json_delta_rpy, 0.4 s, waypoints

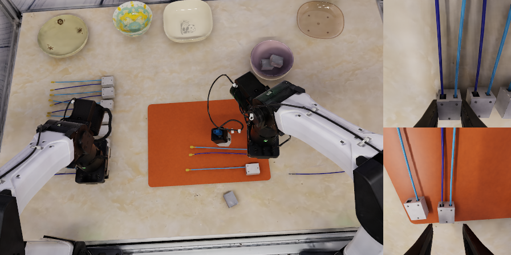R 275 -120 49, 0 -2 -100, 100 -3 0, 41. L 222 271 19, 0 0 -100, 100 3 0, 24. Camera 6 12 853, 37 4 -93, 1 -100 -4

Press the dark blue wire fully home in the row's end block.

{"right": {"position": {"x": 0.7, "y": -0.2, "z": 0.0}, "rotation": {"roll": 0.3, "pitch": 0.1, "yaw": 0.1}}, "left": {"position": {"x": -2.4, "y": 0.6, "z": 0.8}, "rotation": {"roll": 0.1, "pitch": 0.6, "yaw": 0.0}, "grip": 0.00}}
